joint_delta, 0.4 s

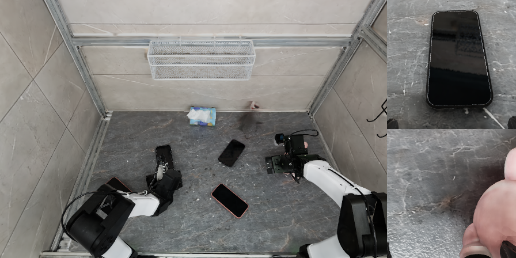R joints 5 88 54 -25 5 -5, 375 -289 87, 52 -5 -85, 11 -99 12, 91. L joints -33 91 27 19 -34 -28, 338 202 40, 79 15 -59, 19 -98 0, 91. Camera -108 68 899, 63 1 -77, 1 -100 0

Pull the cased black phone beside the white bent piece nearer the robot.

R481529554403451548500 L496503513488487496500
